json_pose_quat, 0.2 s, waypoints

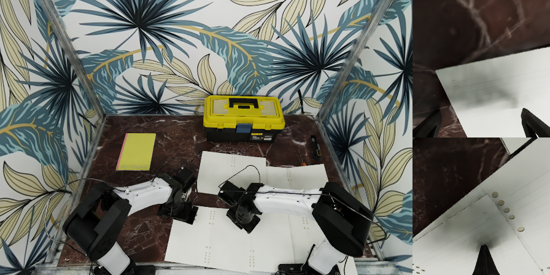R 170 -90 18, 1 3 -100, -69 -72 -3, 0. L 194 131 19, -5 -11 -99, -30 -95 12, 94. Camera -116 48 897, 62 -2 -78, -1 -100 1
{"right": {"position": [0.170, -0.090, 0.018], "rotation": [0.016, -0.927, 0.375, -0.001], "gripper": 0.000}, "left": {"position": [0.194, 0.131, 0.019], "rotation": [0.061, 0.986, -0.154, -0.016], "gripper": 0.094}}

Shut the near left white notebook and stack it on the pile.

{"right": {"position": [0.164, -0.094, -0.006], "rotation": [0.000, -0.929, 0.371, 0.003]}, "left": {"position": [0.191, 0.099, 0.020], "rotation": [0.108, 0.982, -0.155, -0.022], "gripper": 0.095}}
